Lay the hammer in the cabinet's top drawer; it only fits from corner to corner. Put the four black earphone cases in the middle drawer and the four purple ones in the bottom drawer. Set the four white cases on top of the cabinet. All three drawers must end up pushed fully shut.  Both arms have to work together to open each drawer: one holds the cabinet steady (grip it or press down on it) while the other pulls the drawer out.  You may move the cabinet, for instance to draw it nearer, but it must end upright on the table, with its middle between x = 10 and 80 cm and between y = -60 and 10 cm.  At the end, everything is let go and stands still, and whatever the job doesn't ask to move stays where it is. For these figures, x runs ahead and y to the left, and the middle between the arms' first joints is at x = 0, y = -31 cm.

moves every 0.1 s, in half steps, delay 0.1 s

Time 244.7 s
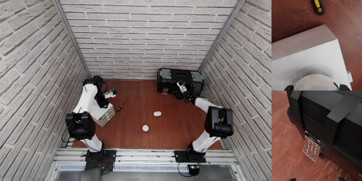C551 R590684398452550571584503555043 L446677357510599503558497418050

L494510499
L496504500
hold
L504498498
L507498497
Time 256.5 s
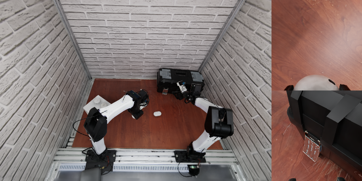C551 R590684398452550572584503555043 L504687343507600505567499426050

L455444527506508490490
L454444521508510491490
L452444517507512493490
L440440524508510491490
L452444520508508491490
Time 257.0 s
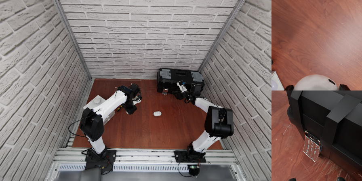C551 R590684398452550572584503555043 L492683350507600505566499425050

L451444515508510491490
L449444511508512491490
L435442514510510492490
L452446510510508492490
L453444504511510493490
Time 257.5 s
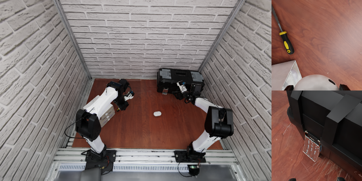C551 R590684398452550572584503555043 L478679356508599507565500424050

L448444501510512492490
L433442501511510493490
L448446501511508493490
L454446495511510493490
L450446493510512495490
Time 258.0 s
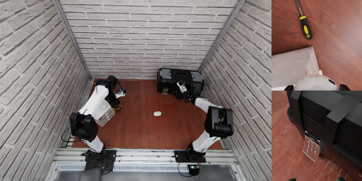C551 R590684398452550572584503555043 L465675358508599508565501424050

L434442492513512494490
L450446493512510496490
L454446483512512496490
L453446481512512496490
L436444477512510496490
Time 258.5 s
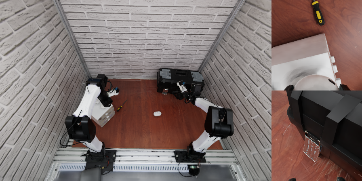C551 R590684398452550572584503555043 L451671358508599510562503422050

L452448482514508497490
L458448477514512497490
L457448471514514497490
L441444466515512498490
L457450474514510499490
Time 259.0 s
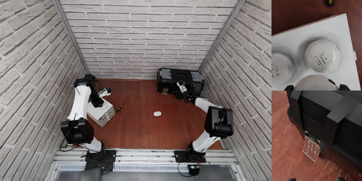C551 R590684398452550572584503555043 L437667354507599512561505421050

L464454471513512498490
L461460469510514499490
L454462467510510499490
L461490483505510496490
L482514503500512493490
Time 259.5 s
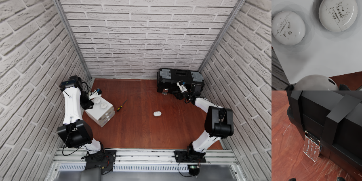C551 R590684398452550572584503555043 L424665349506599514561507421050

L494524513498510492490
L502538520495508490490
L504538521495504490490
L505530522498502492490
L506524520498502492490
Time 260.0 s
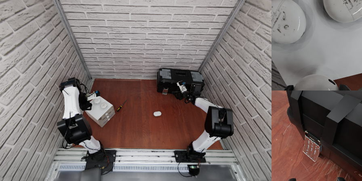C551 R590684398452550572584503555043 L420672351509599507557501418050

L507518516500502493490
L509514512500502493490
L510510511500502493490
L510510511500502493490
L510510511500500493490
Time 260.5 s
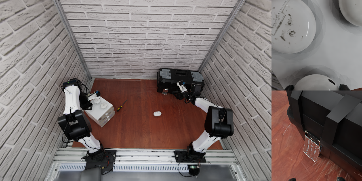C551 R590684398452550572584503555043 L419677353510599505557498418050

L510510511500500493490
L512504507
L513500506
L514496504
L513494501
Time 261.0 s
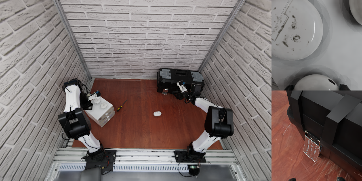C551 R590684398452550572584503555043 L418679355511599503557497418050

L513494501
L513494501
L513494501
L510496499
L507496500
L506496499
L504496498
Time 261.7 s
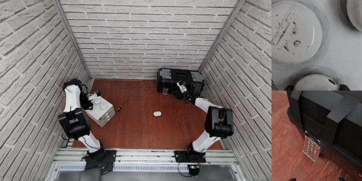C551 R590684398452550572584503555043 L419679355513599504557496418050

L502496497
L501496498
hold
hold
hold
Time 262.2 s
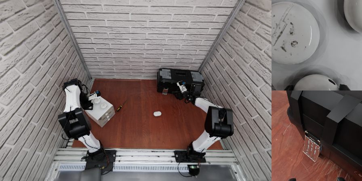C551 R590684398452550572584503555043 L420679355514599504557495418050

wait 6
L499496502501500503514
L499496502502500501512
L500498500502500501511
hold
hold
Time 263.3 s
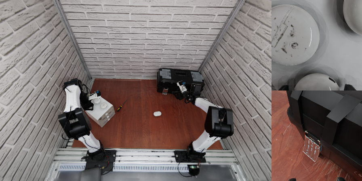C551 R590684398452550572584503555043 L420678355513599504557495418061

hold
L506468490503500502500
L514436481505502503500
L536432503507504504500
L554444526506508501500
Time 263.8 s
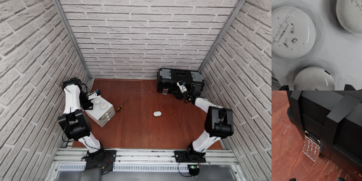C551 R590684398452550572584503555043 L421673354512599507557499418061

L548478525500506500500
L547506531495504497500
L547524543490502496500
L558528559493504496500
L546526552494502499500
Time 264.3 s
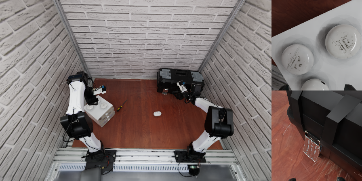C551 R590684398452550572584503555043 L432666361512599510551503414061

L546524547497500498500
L550522552500500500500
L561524561501502498500
L551526550
L551528550500502500500
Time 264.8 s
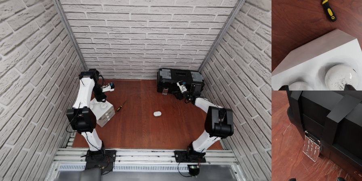C551 R590684398452550572584503555043 L445669368514599508547501412061

L558528547500502500500
L571528553501502498500
L557528545
L556530542500500500500
L562530540501502498500
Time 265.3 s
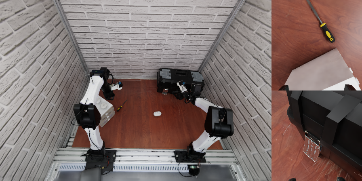C551 R590684398452550572584503555043 L458671374515599508543501410061

L576530544
L564530537501502498500
L563532534501502498500
L566532531
L578532534501502498500
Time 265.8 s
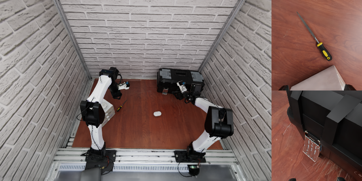C551 R590684398452550572584503555043 L471673378516598508540501408061

L568532530
L568534528500502500500
L568536523500502500500
L580536523501502498500
L567534520
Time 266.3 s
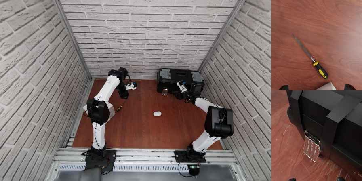C551 R590684398452550572584503555043 L485676380518598508536501407061

L569536517501502498500
L572536516
L583538514501502498500
L572536514
L570538508501502498500
